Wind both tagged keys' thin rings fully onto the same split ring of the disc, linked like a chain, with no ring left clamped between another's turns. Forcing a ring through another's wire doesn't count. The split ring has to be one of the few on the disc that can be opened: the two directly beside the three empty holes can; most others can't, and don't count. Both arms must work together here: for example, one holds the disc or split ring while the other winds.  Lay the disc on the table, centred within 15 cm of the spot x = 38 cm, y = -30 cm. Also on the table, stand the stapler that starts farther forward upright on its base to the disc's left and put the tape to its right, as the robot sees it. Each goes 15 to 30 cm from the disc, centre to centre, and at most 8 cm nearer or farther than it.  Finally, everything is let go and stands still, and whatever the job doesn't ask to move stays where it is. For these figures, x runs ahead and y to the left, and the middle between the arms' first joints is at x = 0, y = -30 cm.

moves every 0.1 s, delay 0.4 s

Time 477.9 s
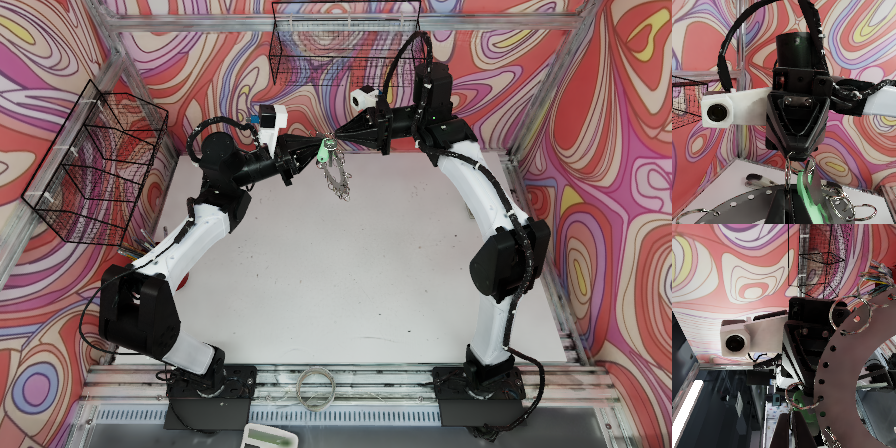C556 R498627387402503480503600499002 L492631387595484528527491404002

R502504499 L499494496
R501504498 L499494496
R502504499 L498493496
R502504499 L497493496
R502504499 L497492496
R501504498 L497491496
R502504498 L496491496
R502504498 L496490496
R502504499 L496490496
R503504499 L497490496503500499499
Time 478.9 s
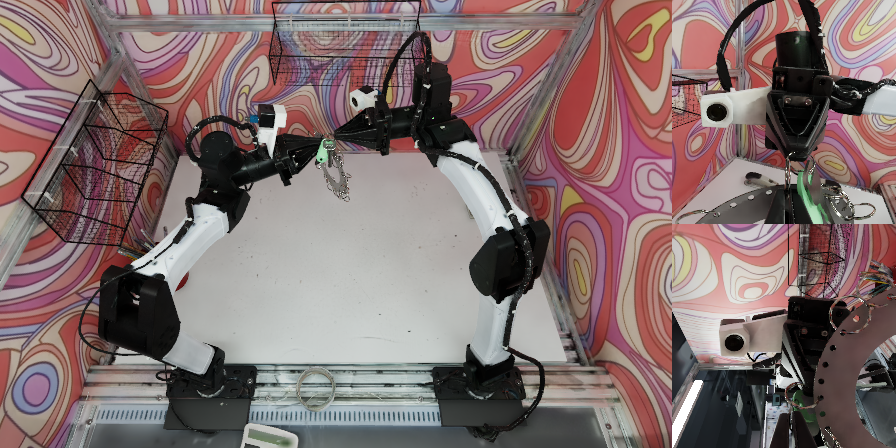C556 R498627387402503480503600499002 L492631387595485528527491404002

R503504499 L497490496503500499499
R503504499 L497490496503500499499
R503504499 L497490496503500499499
R503504499 L497490496503500498499
R503504499 L497490497503500498499
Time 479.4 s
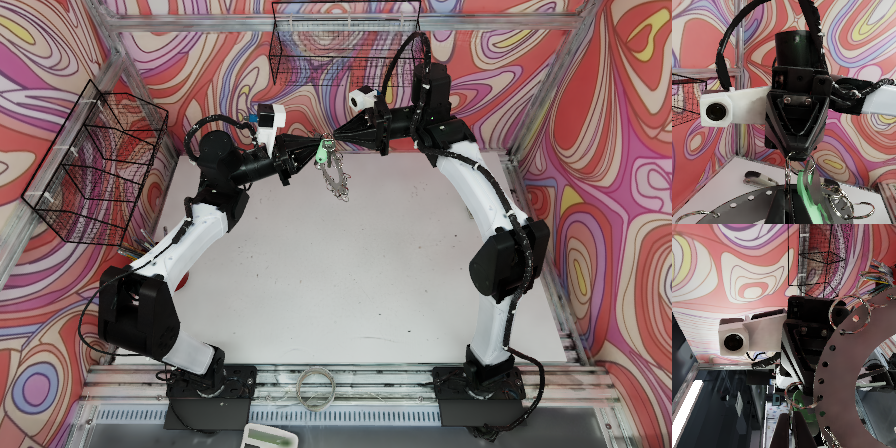C556 R497627387402503480503600499002 L491631387595485527526490404002

R503503499 L497490497503500498499
R503504499 L497490497503500498499
R503504499 L498490496503500498499
R503504499 L497490497503500499499
R503504499 L497490497503500498499
R503504499 L497490497503500498499
R503504499 L497491496504500498499
R503504499 L496492496504500498499
R503504499 L495493496503500498499
R503504499 L495494495503500498499
R504504499 L494495495503500498499
R504504499 L494496495503500498499
R504504499 L494496495503500498499
R504504500 L494496495503500498499
R505504500 L494496495503500498499
R505504500 L495496495503500498499
R505504500 L495496496504500498499
R505504500 L495496496504500498499
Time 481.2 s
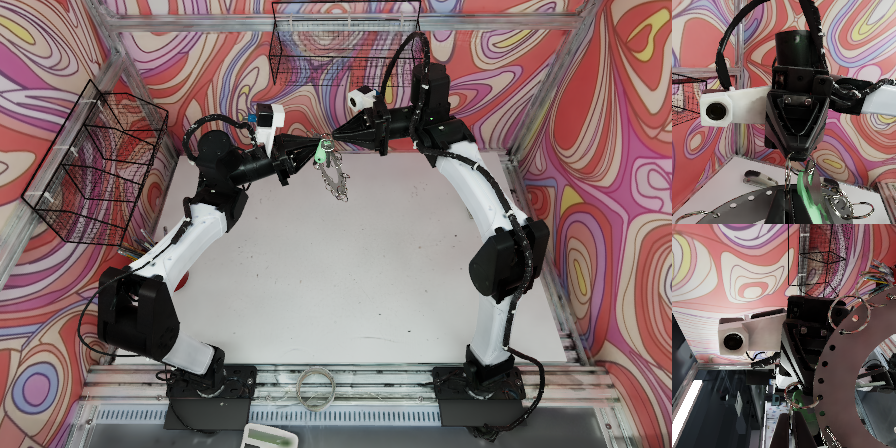C556 R497627387402503480503600499002 L491631387595486527526490404002

R505504500 L495496496503500498499
R505504500 L495496496504500498499
R505504500 L495496496504500498499
R505504500 L495496496504499498499
R505504500 L495496496504499498499
R505504500 L495496496503499498499
R505504500 L495496496503499498499
R505504500 L495496495505499495499
R505504500 L495495494505499492499
R505504500 L495495494506499489499
R506504501 L495494494507498488499
R508504502 L496493495507498487499
R509504504 L497493495507498486499
R510504505 L498492496508498485499
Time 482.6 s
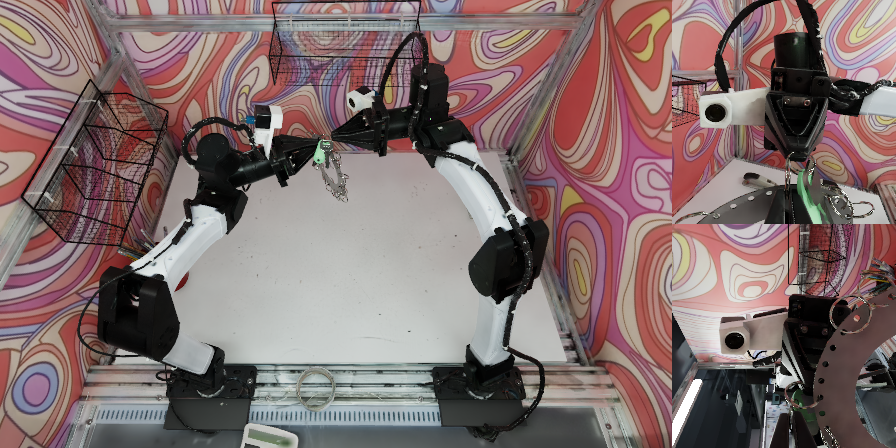C556 R496627386402503479503600499002 L490631386595483527525490404002

R511504506 L498492496508497484499
R511504506 L498491497507497487499
R511504506 L498491497506497490499
R511504507 L497491497506497492499
R511504507 L497492497505497492499
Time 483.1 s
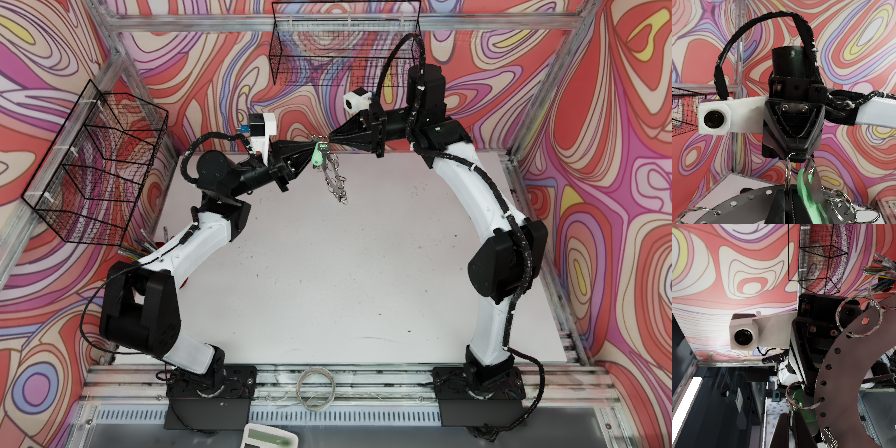C556 R495627385403503477503600499002 L489632385593473526525490404002

R511504507 L497492498505497492499
R511504507 L497492498506497493499
R511504507 L498492498506496493499
R511504507 L498492498505496493499
R511504507 L497492498505496493499
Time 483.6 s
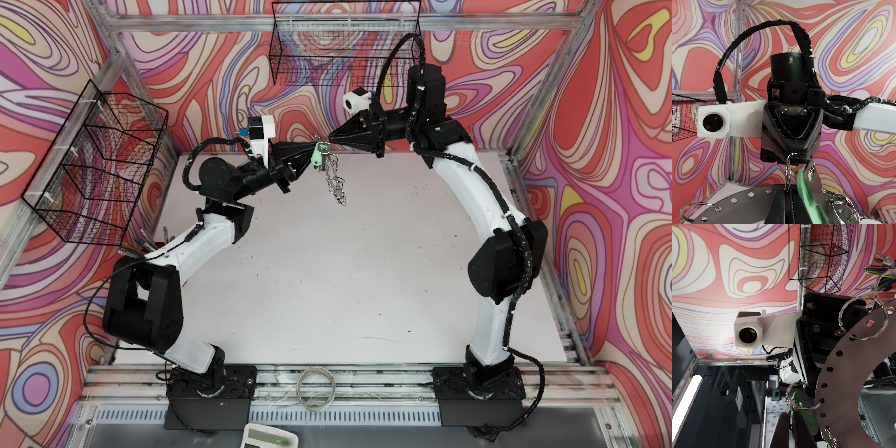C556 R495627385403503477503600500002 L490632385592469526524490403002

R511504507 L497492498505496493499
R511504507 L497492498505496493499
R511504507 L498492498505496493499
R511505507 L498492498505496493499
R511504507 L497491498505496493499
R511505508 L497489498505496493499
R511504507 L498487499505496493499
R511504507 L498485499505496493499
R511505508 L499484499505496493499
R511505508 L499482499505496493499
R511504507 L500480500505496493499
R511505507 L501479501505496493499
R511505508 L502477501505496493499
R510505507 L502476501505496494499
R510505507497501499499 L503475502506496493499
R509505507497501499499 L504475502506496493499
R508506506497501499499 L504475502507496493499
R508508506496501499499 L504477502507496493499
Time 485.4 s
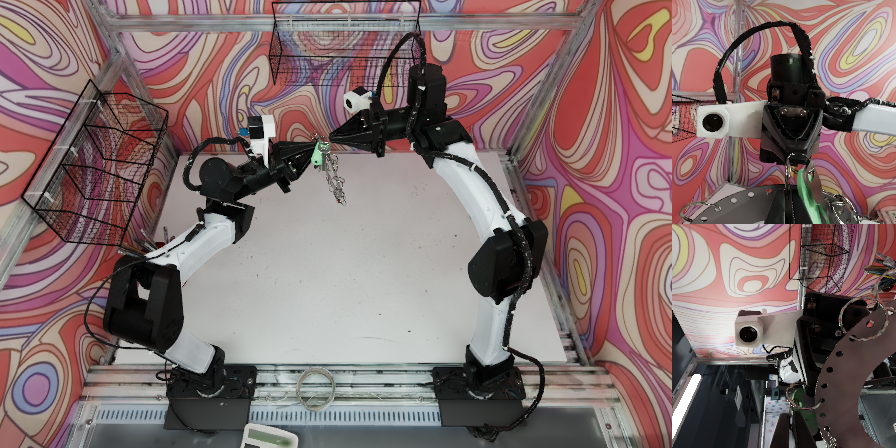C556 R495626385403503477502600501002 L490631385591469525523489403002

R507510506496501498499 L503479502507496493499
R506510506495501498499 L502479501506495493499
R506510506495500498499 L502479501506495493499
R505511506495500498499 L501480501506495493499
R505511506495500498499 L501480501506495493499
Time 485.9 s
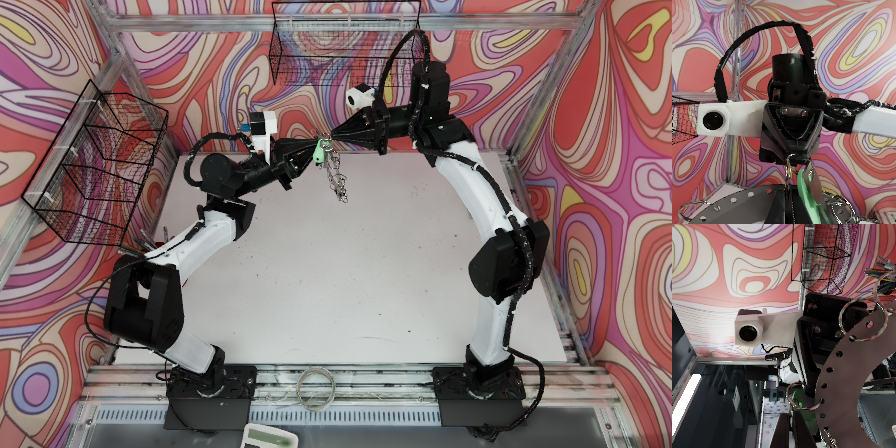C556 R496625385403502478502600502002 L491630385592469525523489403002

R504512506495500498499 L500481502506495494499
R503514506494500498499 L499483501506496494499
R502515506494500498499 L498485501506496495499
R501516505493499498499 L496486500505496495499
R500517505493499498499 L496487500505497496499
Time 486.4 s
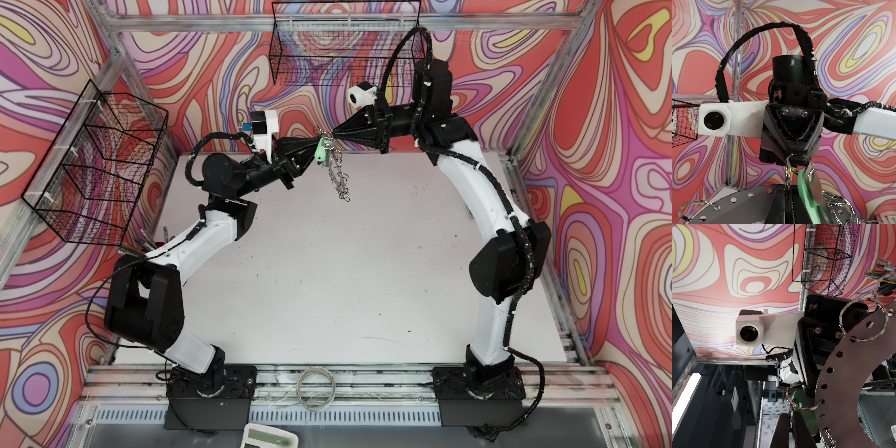C556 R497624385402502478502600503002 L492629385591468525523489403002

R500518505492499497499 L496488500504497496499
R500518505492499497499 L496489500504497496499
R500519505491499497499 L496490500503497497499
R500519506491499497499 L496491501503497497499
R500520506491499497499 L496491501503497497499
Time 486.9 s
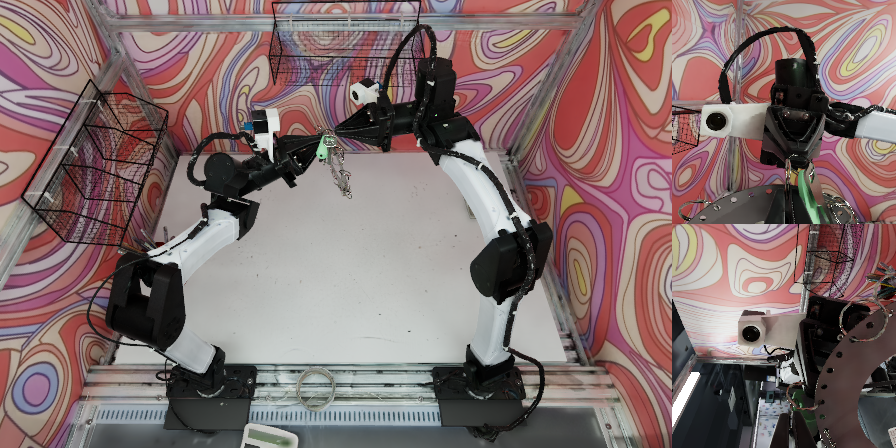C556 R498623386402502479501600506002 L492628385590466526524490403002

R500520506491499497499 L496491501503497497499
R500521506490499497499 L496492501503497497499
R499521506490499496499 L496492501503497497499
R499521506490499496499 L496492501503497497499
R500521506490499496499 L496492501503497497499
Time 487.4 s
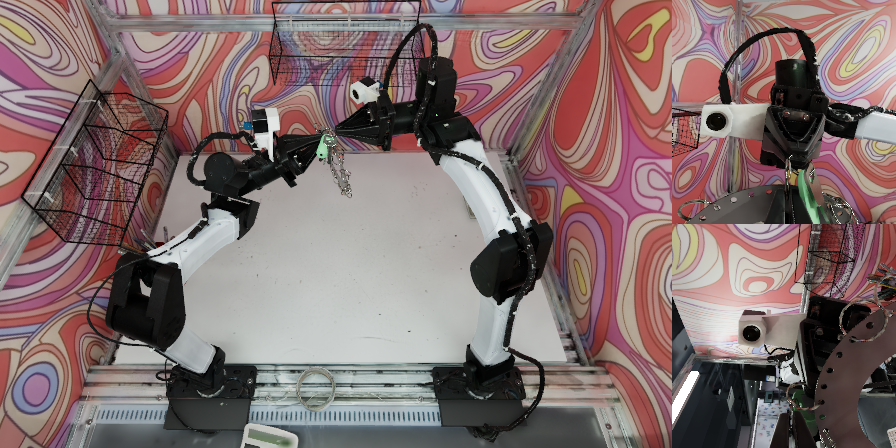C556 R498622385402502479500600507002 L493627385590465525524491403002

R499523507490499497499 L495494502502497497499
R499523508490499497499 L495495502502497497499
R499524508489499496499 L495495502501497497499
R499523508489499496499 L495495502502497497499
R499523508489499496499 L495495502502497497499
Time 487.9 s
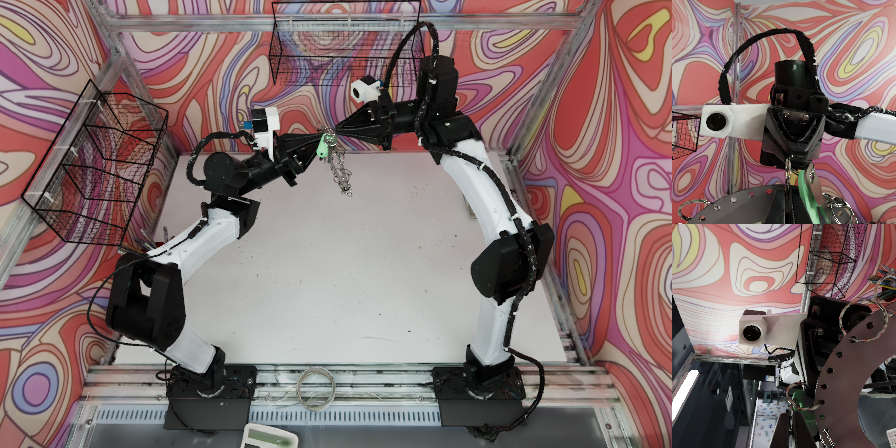C556 R498622385402502479500600508002 L493626385590465525523492403002

R499524508489499496499 L495495502502497497499
R499524508489499496499 L495495502502497497499
R499524508489499496499 L495495502502497497499
R499524508489499496499 L495495502502497497499
R499523508489499496499 L495495502502497497499
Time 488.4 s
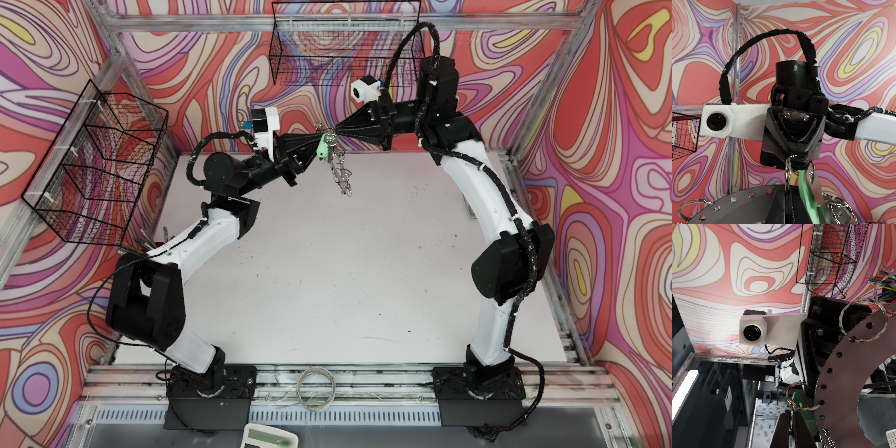C556 R498621385402502479500600508002 L493626385590465525523492403002

R499524508489499496499 L495495502502497497506
R499524508489499496499 L495495502502497497500
R499523508489499496499 L496495502502497497500
R499524508489499496499 L496495502502497497500
R499524508489499496499 L496495502502497497500
R499524508489499496499 L496495502502497498500
R499524508489499496499 L496495502502497498500
R499523508489499496499 L496495502502497498500
R499523508489499496499 L496495502502497498500
R499523508489499496499 L496495502502497498500
R499523508489499496499 L496495502502497498500
R499523508489499496499 L496495502502497498500
R499523508489499496499 L496495502502497498500
R499523508490499496499 L496495502502497498500
R499523508490499496499 L496495502502497498500
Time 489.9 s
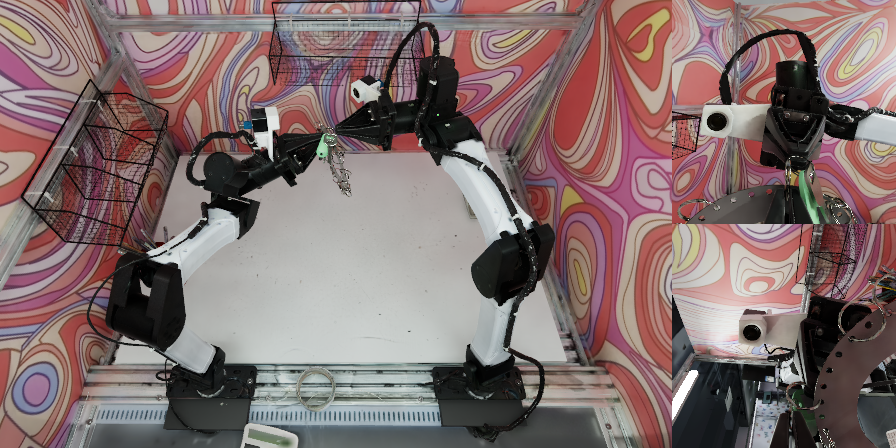C556 R498622385402502479500600508002 L493626385590465525523491403002

R499523508489498497499 L496495502502497498500
R499524508489498497499 L496496502502497498500
R499524508489498496499 L496496502502497498500
R500524507489498496499 L497495501502497498500
R500524507488498496499 L498496501502497498500
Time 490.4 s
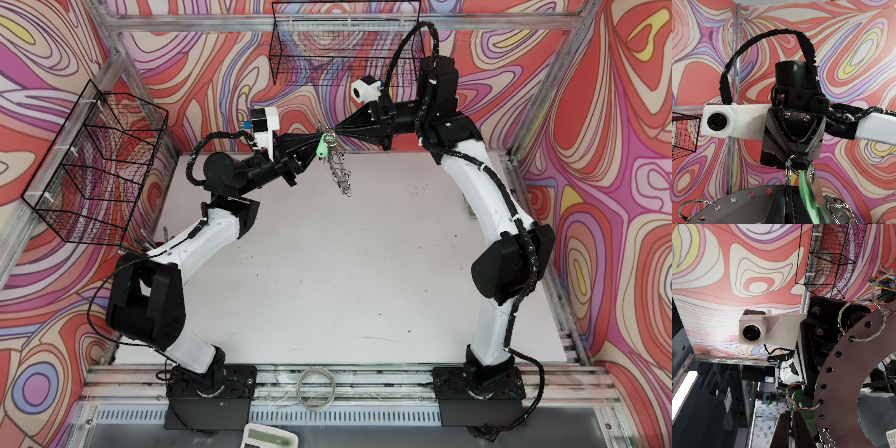C556 R498621385402502480500600508002 L493626385590465525523492403002

R500524507489498496499 L498496501502497498500
R500524507488498496499 L498496501502497498500
R500524507488498496499 L498496501502497498500
R500524507489498496499 L498496501501497498500
R500524507489498496499 L498496501501497498500
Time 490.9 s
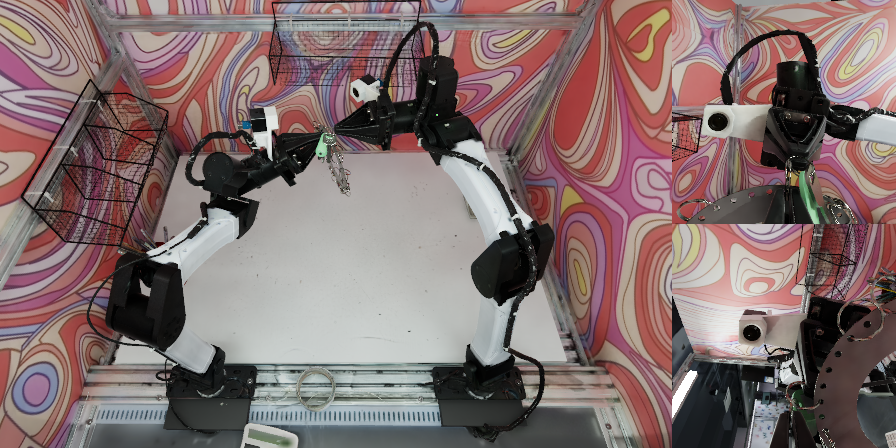C556 R498621385402502480500600509002 L492626385590464525524492403002

R500524507489498496499 L497496501501497498500
R500524507488498496499 L497496501501497498500
R500523507488498496499 L498496501501497498500
R500523507488498496499 L498496501501497497507
R500523507488498496499 L497496502501497497500
R500523508489498496499 L497495502501498497500
R500523508489498497499 L498495502501498498500
R500522508489498497499 L498495502501498498500
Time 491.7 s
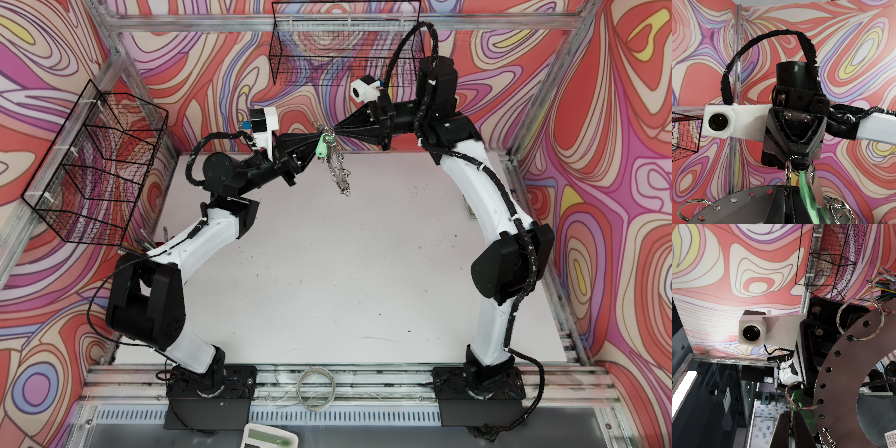C556 R498622385402502480500600509002 L492626385590464525524492403002

R501523508489498497499 L498495502500498498500
R501522507489499496499 L498495502
R501523507489499496499 L498495501
R501523507489498496499 L498495501
R501522507489498496499 L498495501
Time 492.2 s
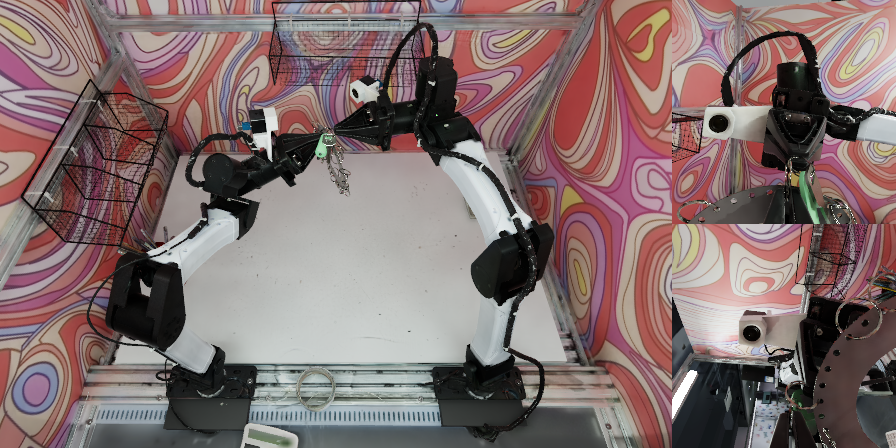C556 R498622385402502479500600508002 L492626385590464525524493403003

R501522507489498496499 L498495501
R501522507489498496499 L498495501
R501522507489498497499 L498495502
R500522507489498497499 L498496502
R500523508489498497499 L498496502
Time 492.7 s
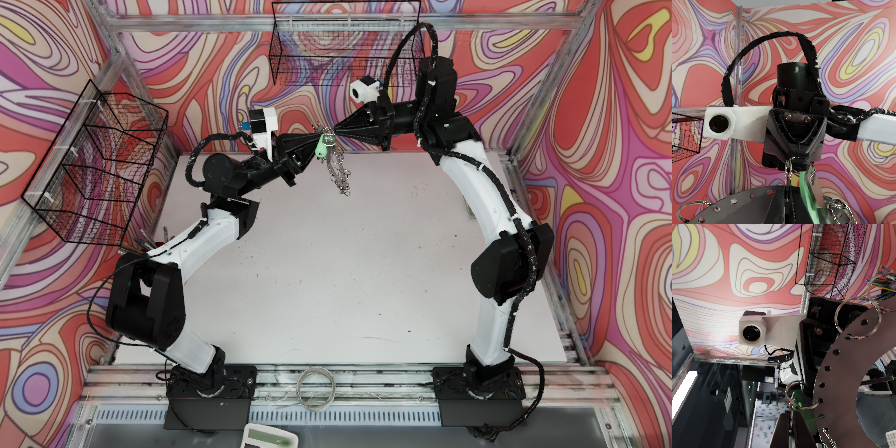C556 R498622385402502480500600508002 L492626385590464525524493403003

R501522507489498496499 L498496501
R501523507489498496499 L499496501
R501522507489498496499 L499496501
R501522507490498496499 L498496501
R501522507489498496499 L499496501
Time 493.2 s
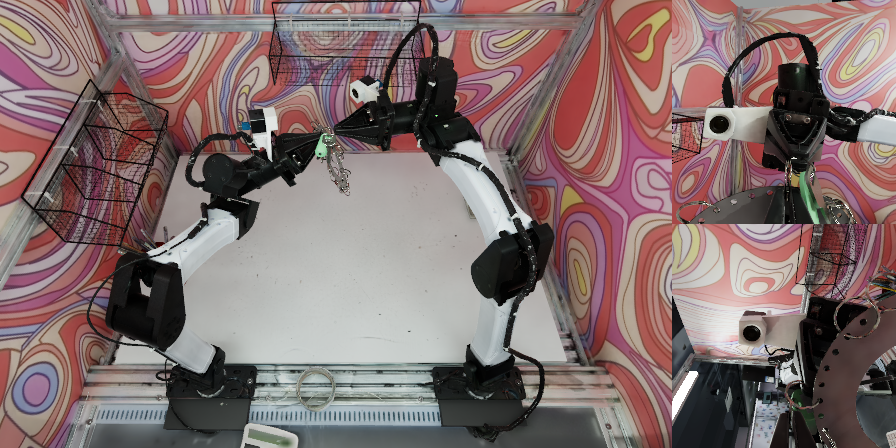C556 R498622385402502479500600508002 L492626385590464526525493403003

R501522507490498497499 L498496501
R501523507489498497499 L498496502
R500523507489498497499 L498496502
R501523507489498496499 L499496501
R501523507489498496499 L499496501
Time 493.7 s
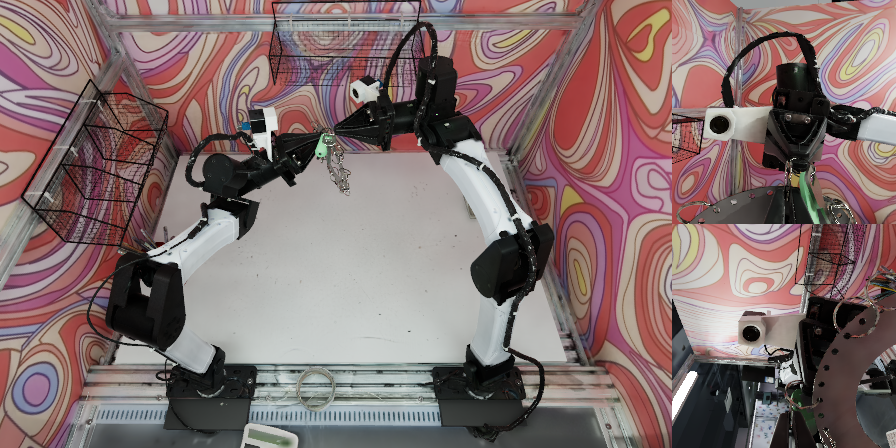C556 R498622385402502480501600508002 L492626385590464525525493403003

R501522507489498496499 L499496501
R501522507489498496499 L499497502
R501522507489498496499 L499497502
R501522507489498497499 L499497502
R500522508489498497499 L498497502
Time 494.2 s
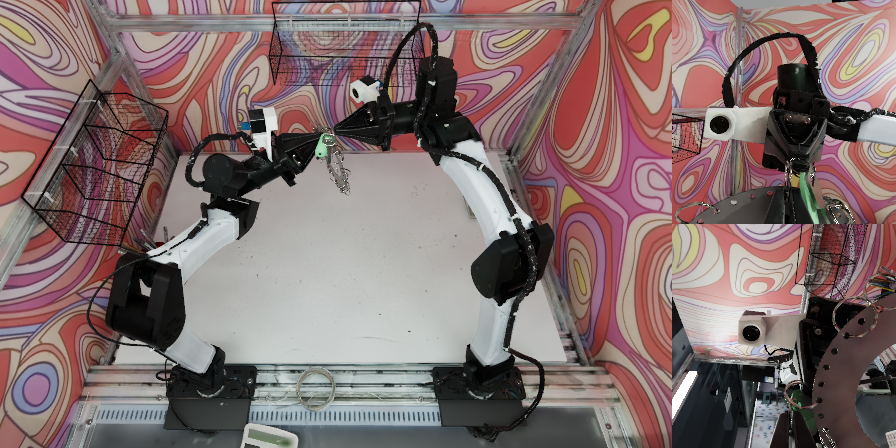C556 R498622385402502480500600508002 L492626385590464526525493403003

R500523507489498497499 L498497502
R501523507489498496499 L499497502
R501523507489498496499 L499497501
R501522507489498496499 L499497501
R501522507489498496499 L499497501
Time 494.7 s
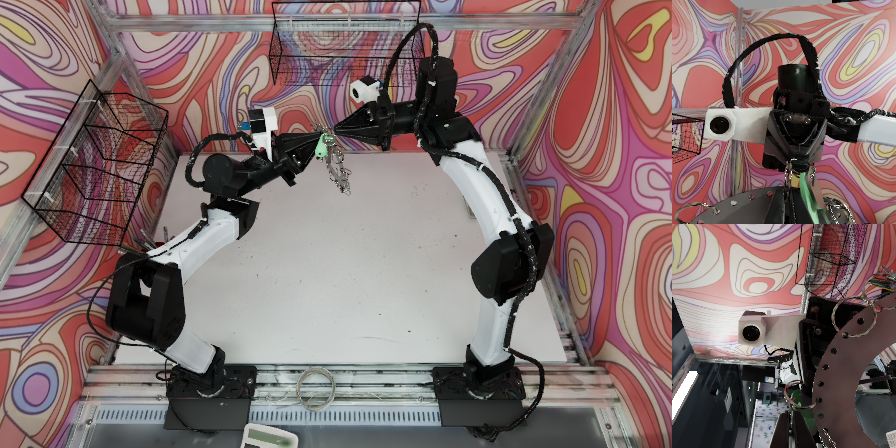C556 R498622385402502480500600508002 L492626385589463526525493403003

R501522507489498497499 L499497501
R500522507490498497499 L499497502
R500523507489498497499 L499497502
R501522507489498496499 L499497501
R501523507489498496499 L499497501
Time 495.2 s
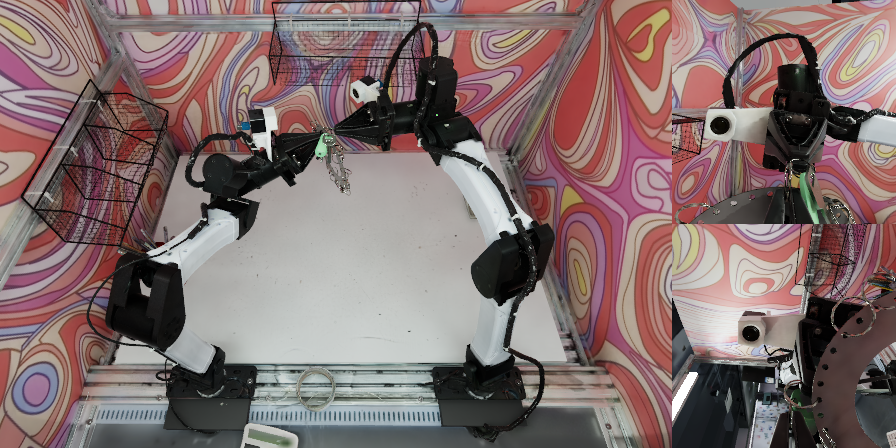C556 R498622385402502480500600508002 L492626385589463526525493403003

R501523507489498496499 L499500502
R501523507490498496499 L499503503
R500523507490498496499 L500505503
R500523507489498497499 L501509503
R500523508489498497499 L502512505
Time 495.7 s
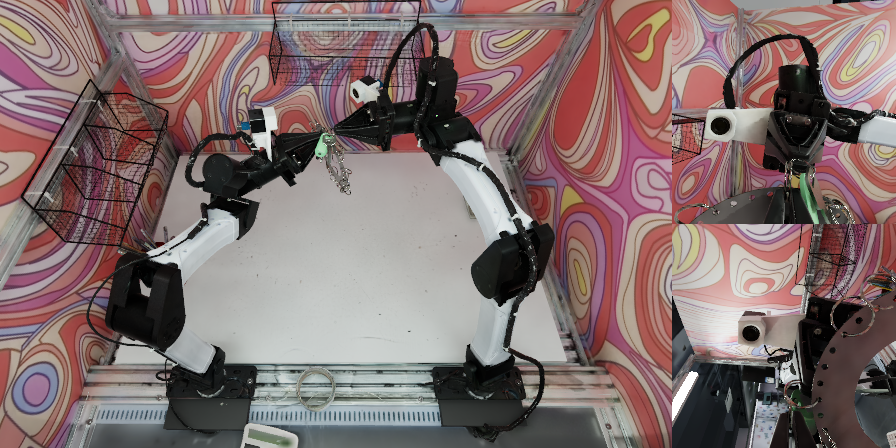C556 R498622385402502480500600508002 L492625385589463526525493403003

R500524508489498496499 L503515506
R500523508489498496499 L503518506
R500523508489498496499 L504521506
R500526509488498496499 L504523507
R500526510488498496499 L505526509
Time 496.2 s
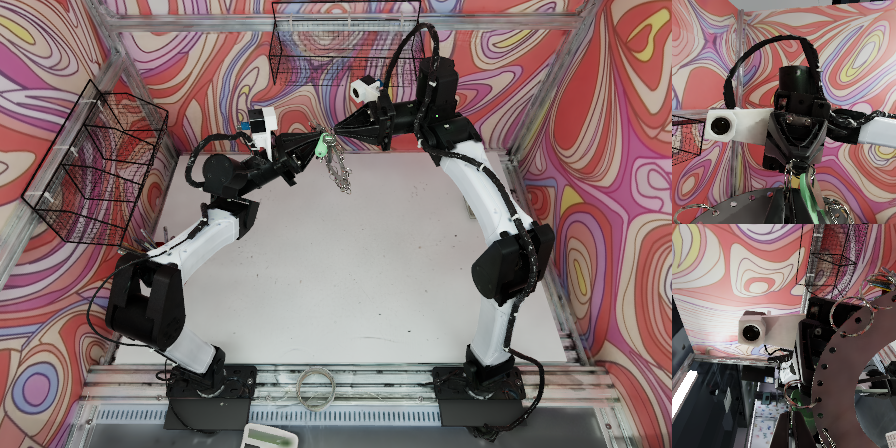C556 R498622385402502480500600509002 L492625385589463526525493403003

R501526511488499496499 L506528510
R501526511488499496499 L506530510497499501500
R501526511488499496499 L507531510496499501500
R501526511488499496499 L507530510496499501500
R501525511489499496499 L507530510495500502500
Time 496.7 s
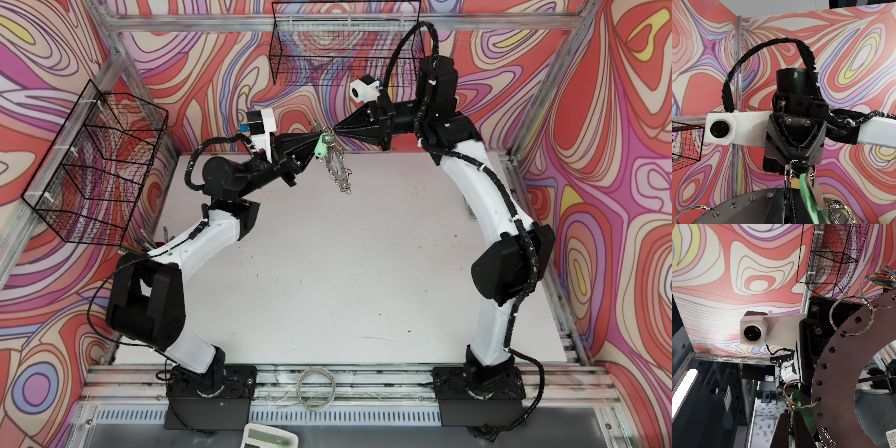C556 R498621384402502479500600509002 L492625384588461525525495403003

R501525511489499496499 L507530511495500502500
R501524511489499496499 L507529511495500502500
R501524511489499496499 L507529510494500503500
R501524511489499496499 L507529511494500503500
R501523511490499497499 L506528510494500503500
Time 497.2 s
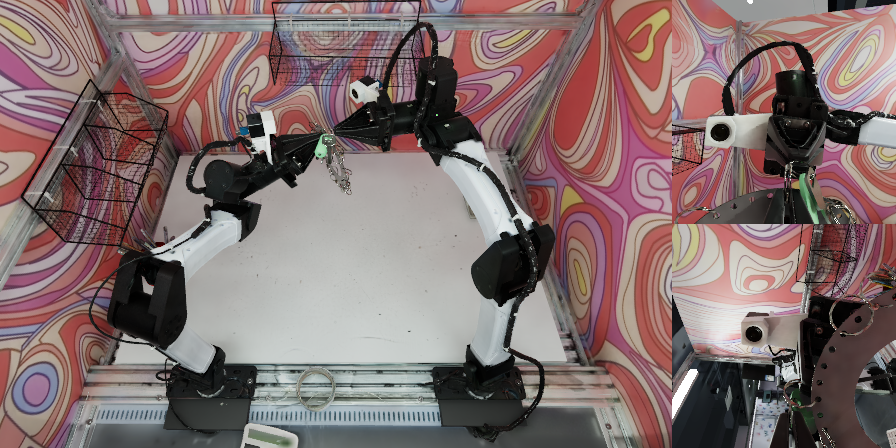C556 R498621384402502479500600508002 L492625384588459525526497403003

R501520510491499497499 L506524509494500503500
R500517508493499498499 L506521507494501503500
R500514506494499498499 L505517505494501503500
R500512504495499499499 L505514504495502503500
R500511504496499499499 L505513503495502503500
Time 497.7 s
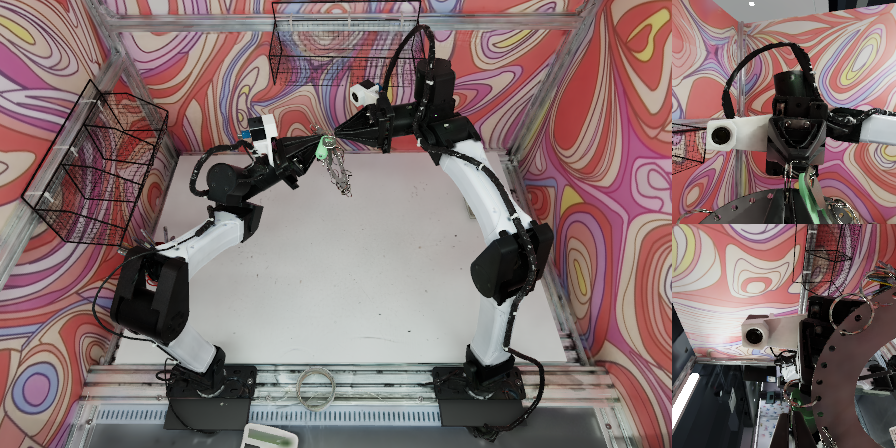C556 R498624385402503479502600504002 L492627385587458526527497404003

R500510504496499499499 L504512503495502503500
R501506503497499499499 L504508501496502503500
R501506503 L503508500496502503500
R500505502 L503507500497502503500
R500502501 L502505499498502502500
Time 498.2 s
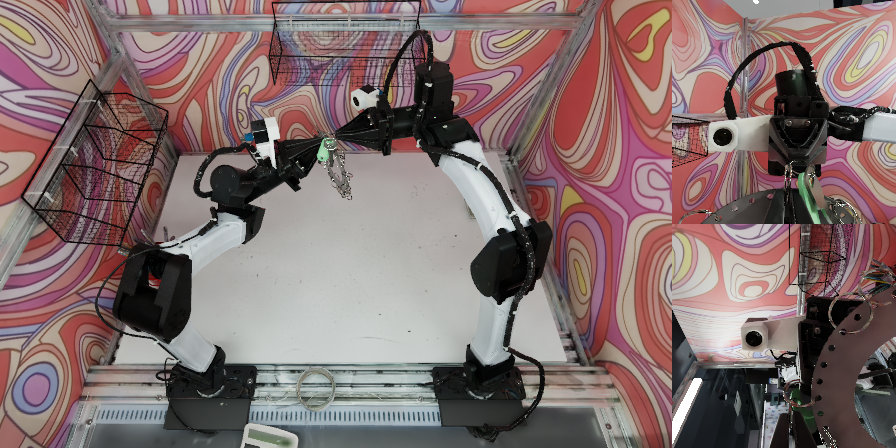C556 R498626386402503480503600500002 L492630387587459527528496404003

L502502497
R499498498 L502500496
R499498498 L501500496
R499498498 L501500496
R499498498 L501500496
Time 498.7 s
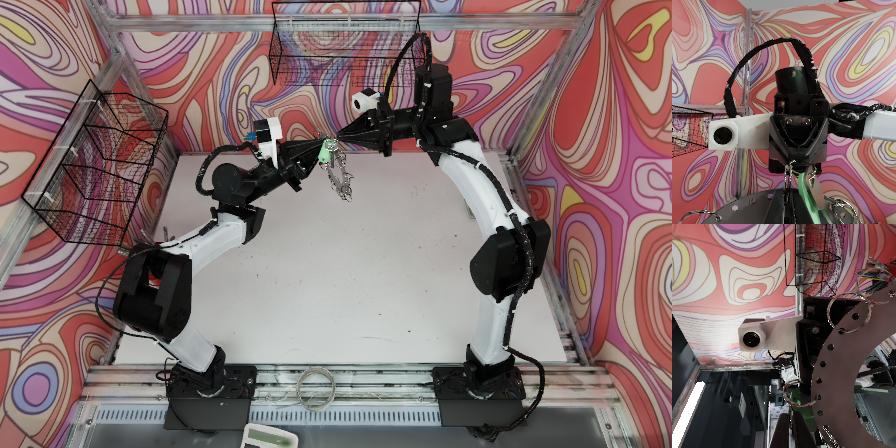C556 R499628388402503480504600496002 L493632388587461529528492404003

R499498498 L501500496
R499498498 L501500496
R499498498 L501500497
R499498498 L501500497
R499498499 L501500497
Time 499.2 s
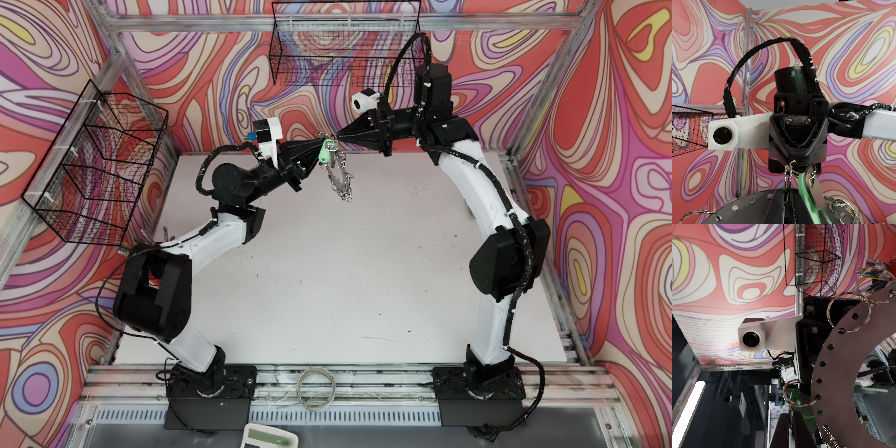C556 R499628388402503479504600496002 L493632388588461529528492404003

R499498499 L501500498
R499498499 L501500498
R499498500 L501500498
R499498500 L501500498
R499498500
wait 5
L501501499500501500514
L501501500500501500505
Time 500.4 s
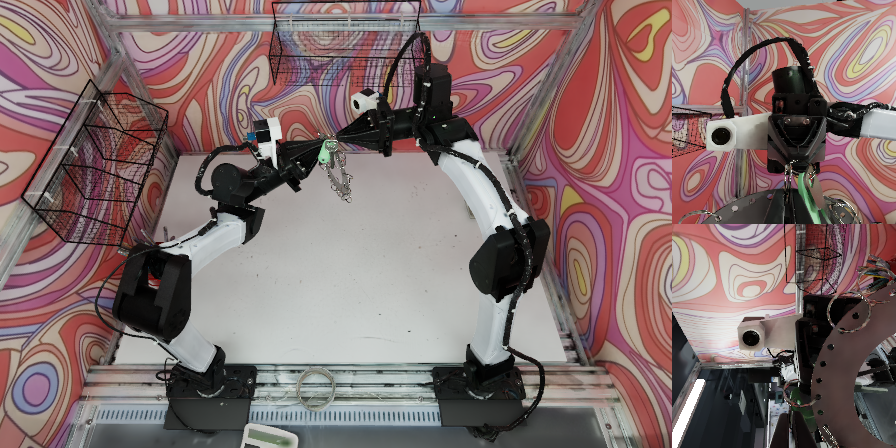C556 R499628387402503478504600497002 L493632387588461528527493404003

L501502500
R504497504502502501499 L503507502498501502500
R504497504502503501499 L504509504497501502500
R504497504502502501499 L504509504496501502500
R503497503502502501499 L504508504496501502500
R502496501 L503508503497501502500
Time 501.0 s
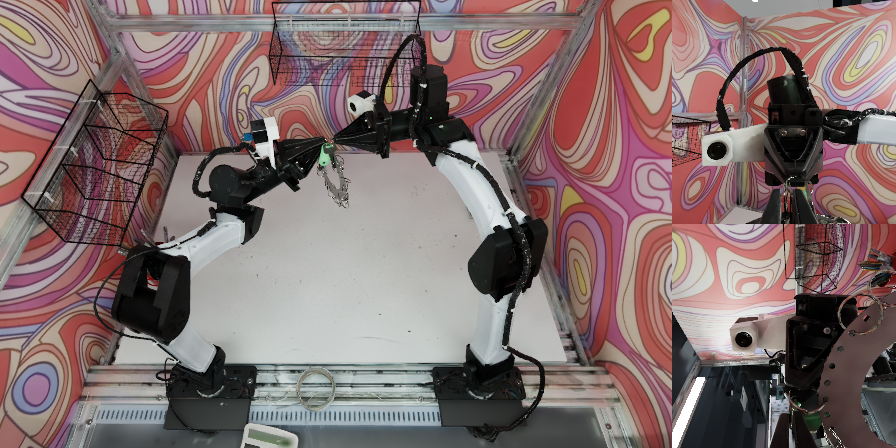C556 R498629386403503476504600496002 L492630386587459527528496404006

R502497501 L503507503498501502500
R502496500 L503505502
R502496499 L502504501
R502495499 L502504501
R502496499 L499504500
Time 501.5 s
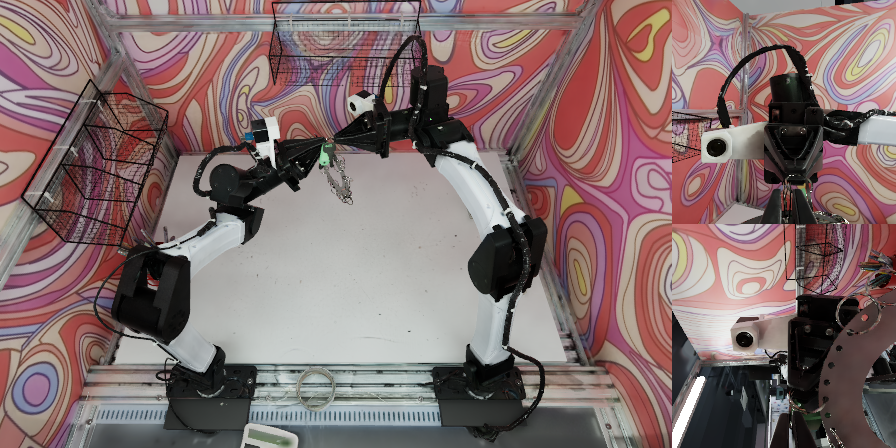C556 R497629387403503476504600496002 L492630387587460528528494404006

R502495498 L498504499
R501496498 L495505498
R501496498 L493506497
R500498499 L492506497
L494505498
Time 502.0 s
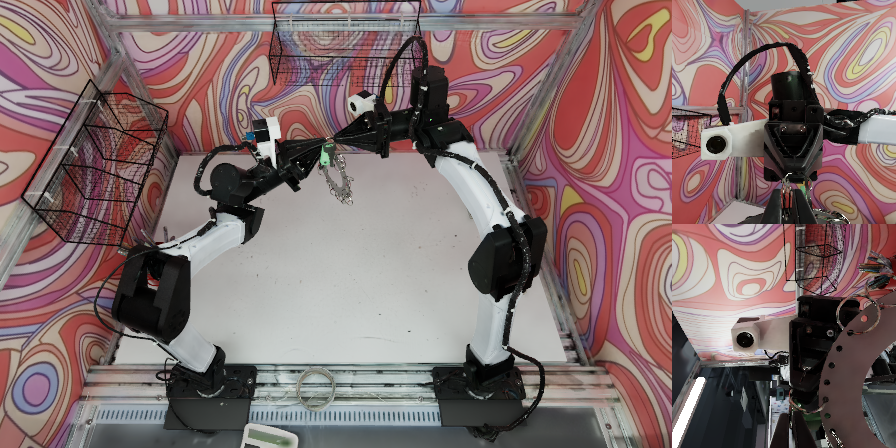C556 R498629387403503477504600496002 L492631387588461528527493404006

L495505498
L496504498
L496504498
L496504498
L497503498
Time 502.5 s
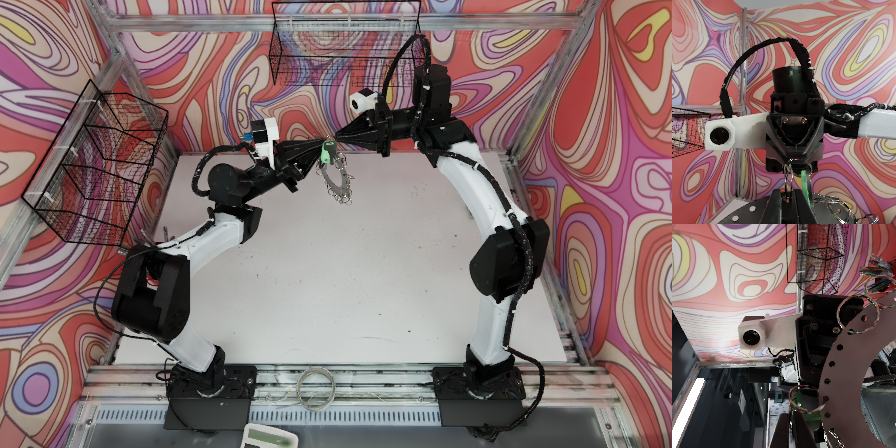C556 R498628387402503478503600497002 L492632387588462527527494404006

L498500498
L498498498
L499497498
L499498499
L500498499
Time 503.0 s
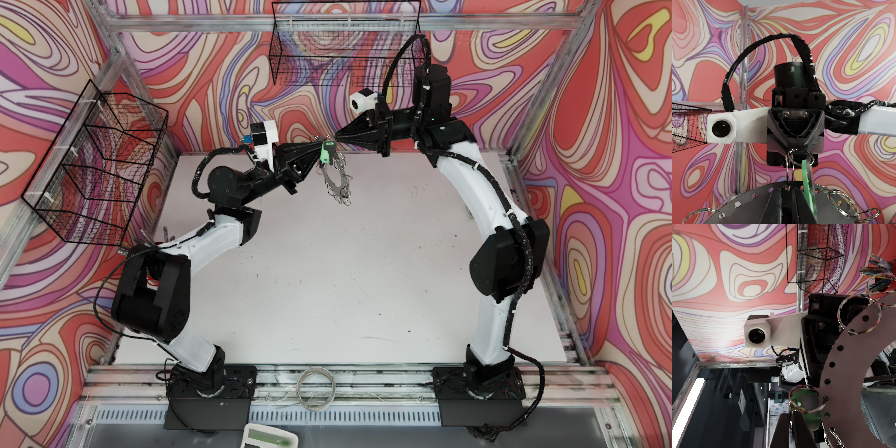C556 R498628387402503478503600497002 L491633387588462527527493404006

L500498499
L500498499
L500498499
L500498499
hold
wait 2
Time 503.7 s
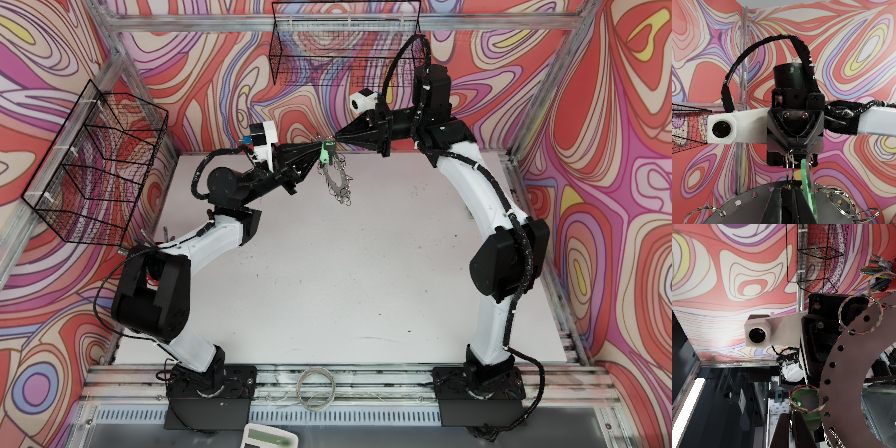C556 R498628387403503478503600497002 L491633386588462527527494404006

hold
L498502500
L496504500
L496507499
L496507499
L497504499
L497505499
L498507499
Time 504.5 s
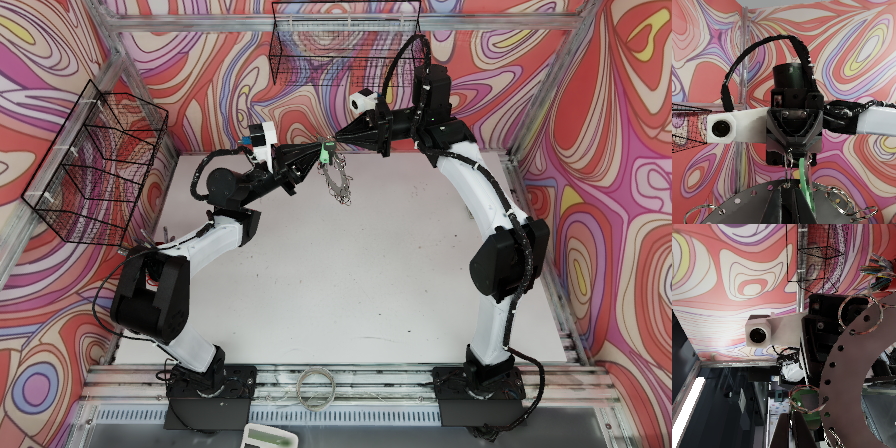C556 R498628387403503478503600497002 L490634386588462527527493404006

L498507500
L499505501
L499504501
L500504502
L500505502
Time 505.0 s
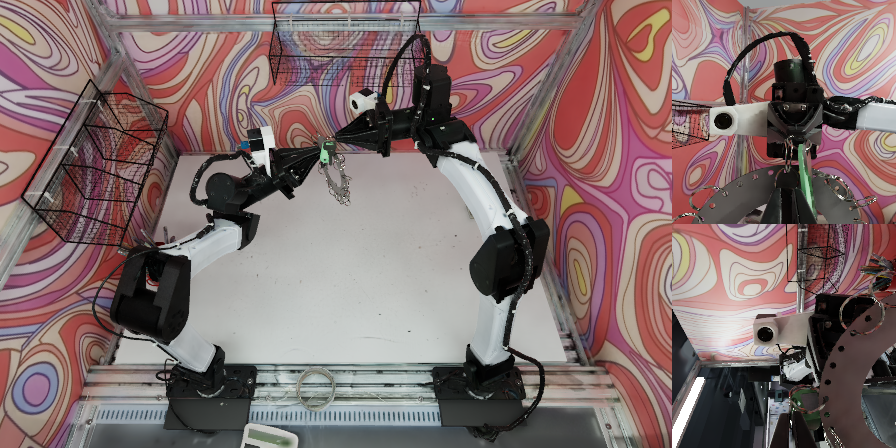C556 R498628387403503478503600497002 L489636385588461528527493404006

L500505502
L501506502
L501506503
L502505503
L501504502
